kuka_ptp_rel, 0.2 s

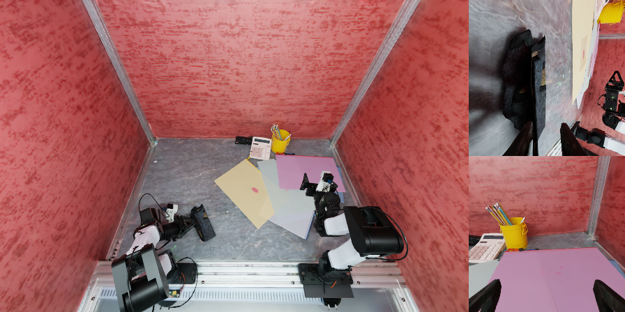R joints 0 90 12 76 6 4, 367 -323 148, 99 -11 -4, -11 -99 -3, 91. L joints 27 63 14 -31 59 -10, 184 236 53, 46 -72 -52, 24 -46 85, 27. Camera -127 60 897, 64 0 -77, 0 -100 1

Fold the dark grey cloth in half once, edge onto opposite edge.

L: PTP_REL {A1 -0.06, A2 -3.44, A3 3.69, A4 -8.14, A5 -5.08, A6 1.18}
L: GRIP(27.5)
